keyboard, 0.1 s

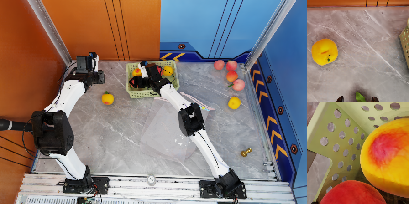R -110 898 678, -68 57 46, 73 50 46, 75. L -289 760 613, 3 72 69, 100 0 -4, 27. Camera 933, -1 86 51, 100 1 0

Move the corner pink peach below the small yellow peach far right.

R> x1 L> x1
